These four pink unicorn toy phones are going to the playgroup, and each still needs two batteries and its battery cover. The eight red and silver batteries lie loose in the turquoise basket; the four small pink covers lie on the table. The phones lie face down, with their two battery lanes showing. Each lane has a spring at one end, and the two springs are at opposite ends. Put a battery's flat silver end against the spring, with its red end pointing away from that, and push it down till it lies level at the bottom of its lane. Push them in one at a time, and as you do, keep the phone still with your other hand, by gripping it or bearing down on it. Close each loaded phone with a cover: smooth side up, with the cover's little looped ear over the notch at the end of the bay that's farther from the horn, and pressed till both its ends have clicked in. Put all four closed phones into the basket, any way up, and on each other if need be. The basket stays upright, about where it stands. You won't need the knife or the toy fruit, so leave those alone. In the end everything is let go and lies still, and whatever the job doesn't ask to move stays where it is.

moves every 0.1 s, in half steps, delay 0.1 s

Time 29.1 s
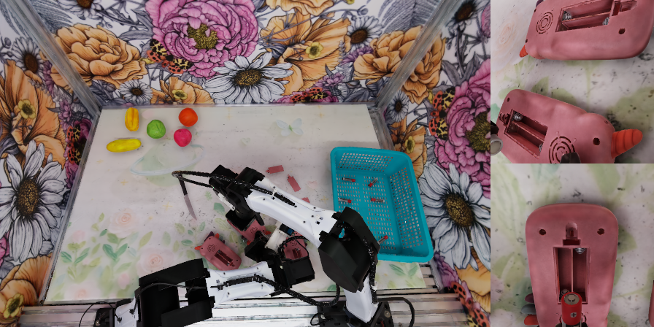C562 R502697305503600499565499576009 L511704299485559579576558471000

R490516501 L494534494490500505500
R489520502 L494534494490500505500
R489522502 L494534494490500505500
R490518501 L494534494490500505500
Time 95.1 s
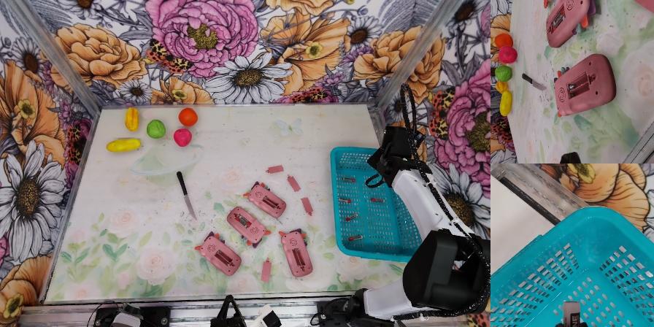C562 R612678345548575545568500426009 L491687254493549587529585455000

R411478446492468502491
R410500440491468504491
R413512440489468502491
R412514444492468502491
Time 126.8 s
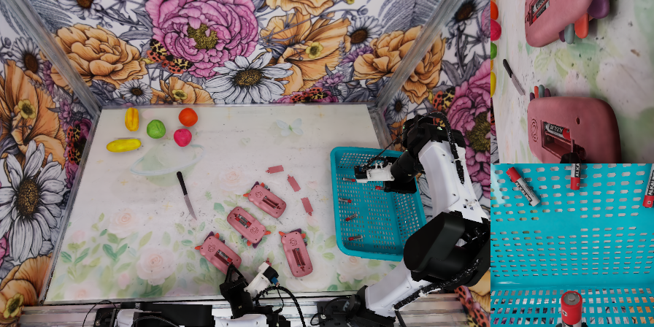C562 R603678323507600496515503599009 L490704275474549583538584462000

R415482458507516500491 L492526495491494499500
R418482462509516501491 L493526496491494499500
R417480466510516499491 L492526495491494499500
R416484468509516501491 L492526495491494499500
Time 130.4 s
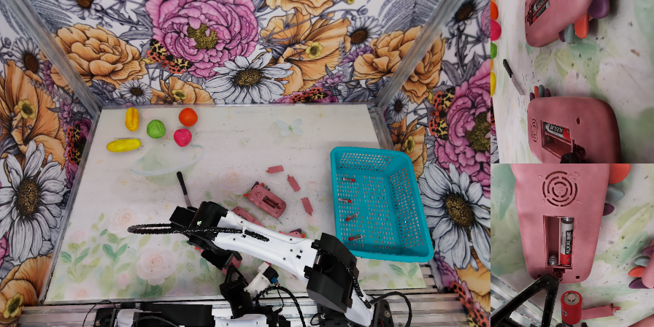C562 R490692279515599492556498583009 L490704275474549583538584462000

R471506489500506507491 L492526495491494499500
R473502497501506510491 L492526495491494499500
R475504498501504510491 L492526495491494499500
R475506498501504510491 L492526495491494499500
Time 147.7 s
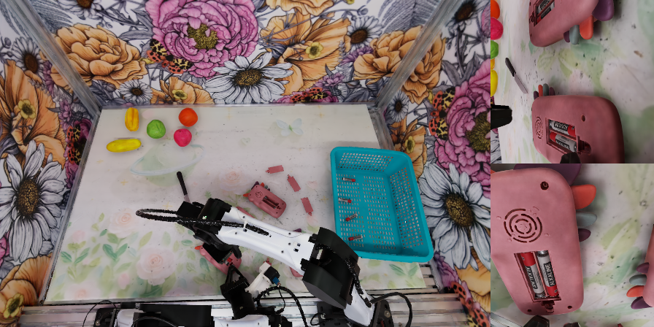C562 R493694286509599493573498568000 L492700273474550583539584462000

R554464527504536505500 L512462508495504504500
R568464531505542508500 L529468528491506506500
R568454546507548512500 L545468545487510509500
R565452546509548513500 L560468555486512507500
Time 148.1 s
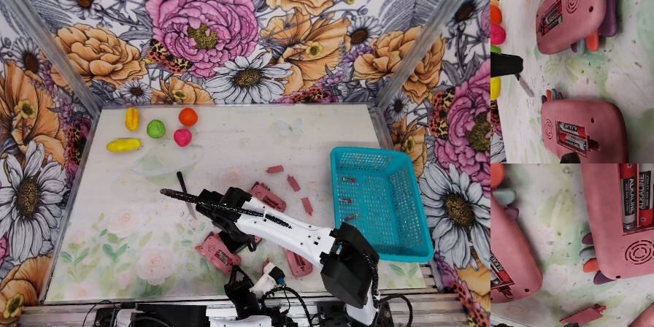C562 R504692290510599492584496554000 L495698276474552581536584459000

R562456544509546513500 L564472555486516507500
R562462540507546512500 L568474553486520507500
R564464541507546512500 L568480553486520510500
R563462543509546513500 L570484554486522510500
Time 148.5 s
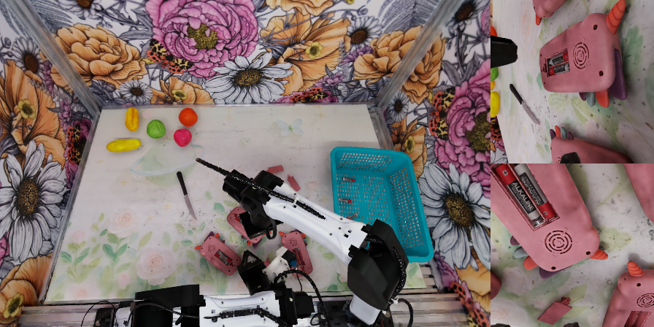C562 R516689298506600492595497532000 L504694285476557579533581451000

R561462542509546513500 L570488554488522511500
R561462542509546513500 L568488553488522511500
R561462542507546512500 L570486554489522510500
R561464542508544510500 L572484555490522508500
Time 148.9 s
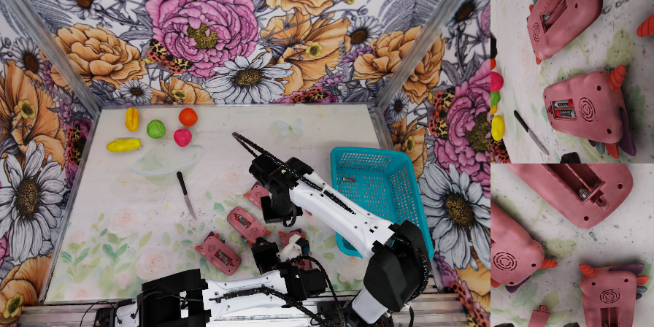C562 R526686305503600494599498511000 L512694293479560577526579445000

R562464540508544510500 L572484555492522509500
R563464538508544510500 L568486550493522507500
R565462536507544512500 L561486546494520506500
R565462536507544512500 L547486535495518504500
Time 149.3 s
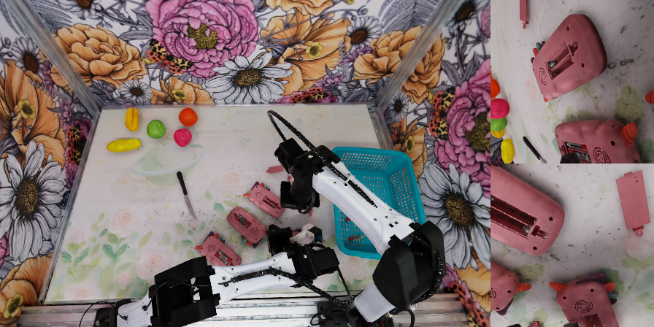C562 R539683313500600496599500484000 L522693303483563576516577439000

R565462536507544512500 L539486525499514502500
R562458540508544510500 L529486514500510500500
R560454543510544511500 L523488508501506498500
R559450549512544510500 L518488505
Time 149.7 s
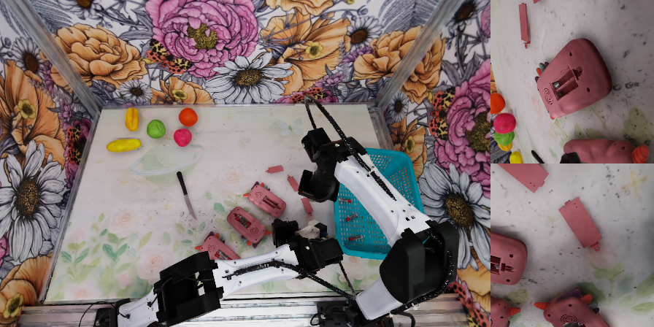C562 R551682318497600497593501464000 L525692305485564575511577437000

R559454549512544510500 L514488504
R560458548511546509500 L514488504
R560464548508546510500 L514488504
R560468550506546509500 L512488503
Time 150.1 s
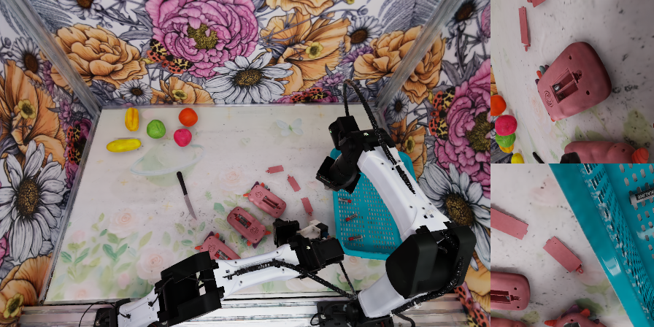C562 R562677326495600503582506443000 L526692305485564575511577437000

R560470550504544509500 L509492501
R560470550506544509500 L504496500
R561468549506544509500
R562470547506546509500
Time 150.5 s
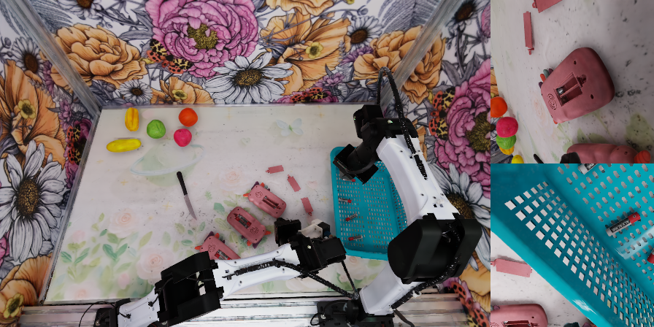C562 R576675334493600506564509423000 L527691306486564576511577437000

R563470550506548509500
R558482547506550509500
R553494543506552509500
R540514535508552510500
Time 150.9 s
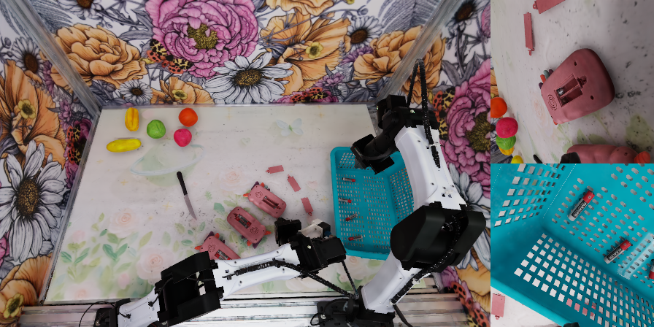C562 R586673340493599509546511412000 L527691306486564576512577437000

R531530534511554509500
R518550531512554508500
R509568527511554509500
R502564527515550507500
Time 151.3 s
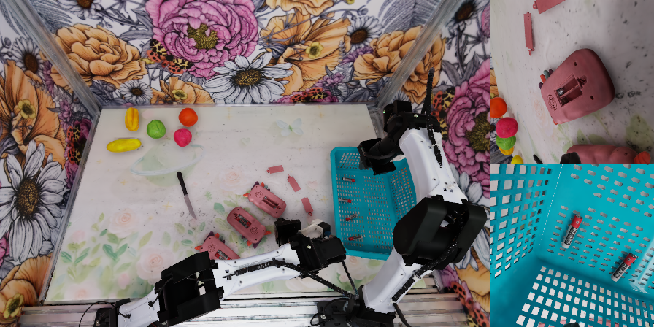C562 R591681342493599509521510403000 L527691306486564576512577437000

R502550530518546505500
R503534533521538504500
R503508535521528501500
R503498533521522501500
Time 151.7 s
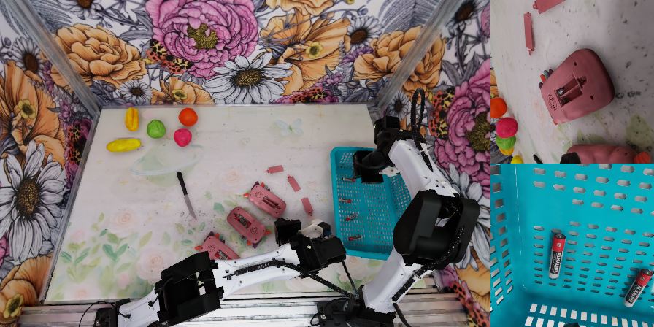C562 R591695342493599510500510401000 L527691306486564576512577437000

R502496530519520500500
R500502522516518501500
R500498519513516501500
R501494520514514500500
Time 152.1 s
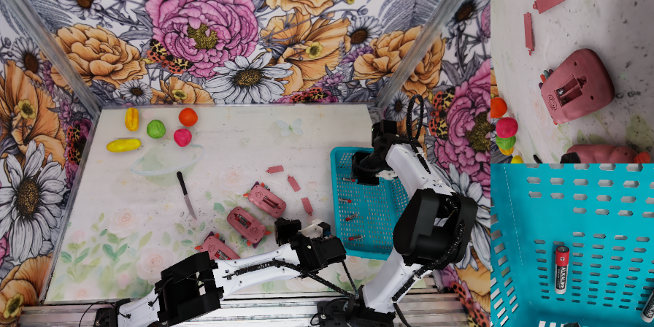C562 R591698343493599513492513401000 L527691306486564576512577437000

R501490520514512500500
R501492517512512500500
R503492518512512500500
R503490518513510499500
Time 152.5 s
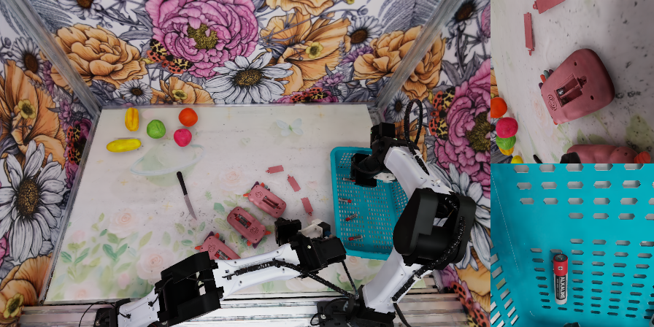C562 R591700343493599515486514402000 L527691306486564576512577437000

R503490514510508499500
R501486513510504499500
R502482515510504499500
R500482514508502498500
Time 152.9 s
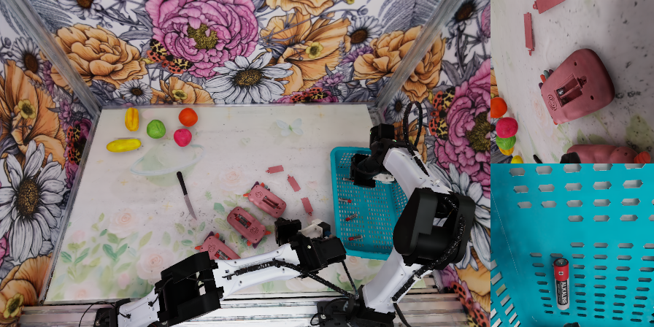C562 R591701344494598516484515402000 L527691306486564576512577437000

R501482513508502498500
R502482511508502498500
R504482509508502498500
R501484506506500499500
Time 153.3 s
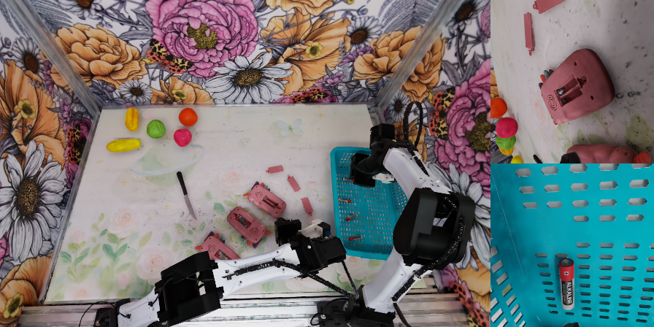C562 R591701345494598518483517403000 L527691306486564576512577437000

R501486503
R500494500
hold
hold
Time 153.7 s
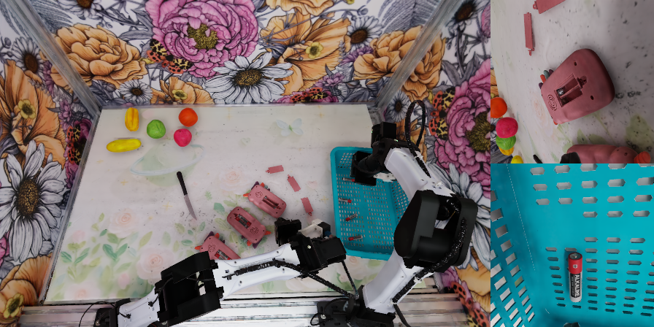C562 R592699345494598520483519403000 L527691306486564576512577437000

hold
R498512503500498500524
R496524507500498500524
R496534510500498500517
R496544507
R494548506
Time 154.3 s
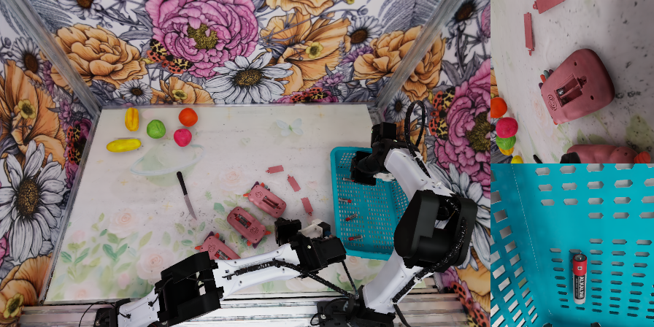C562 R592700346495597522483521404023 L527691306486564576512577437000

R493550503
R493552503493496500500
R494548501493496500500
R494548498493498500500
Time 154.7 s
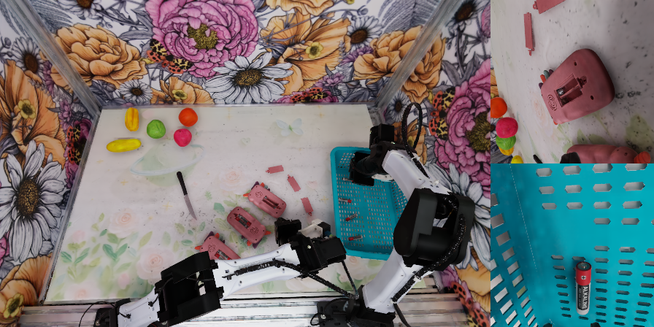C562 R592702347495597523483521404023 L527691306486564576512577437000

R494548498494498501500
R495548497493498500500
R495544497493498500500
R495538497493498500500
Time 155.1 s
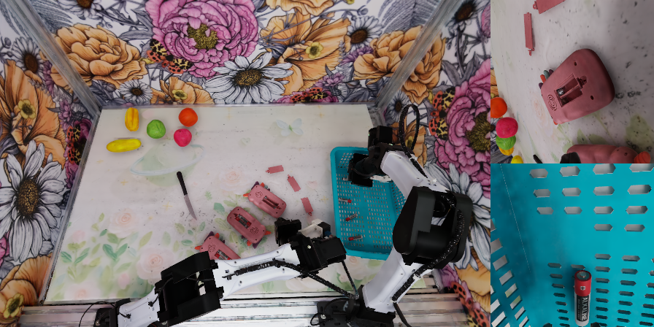C562 R592704347495597523483522404023 L527691306486564576512577437000

R493534496493498500500
R493534496493498500500
R494534494493498500500
R494530494493498500500
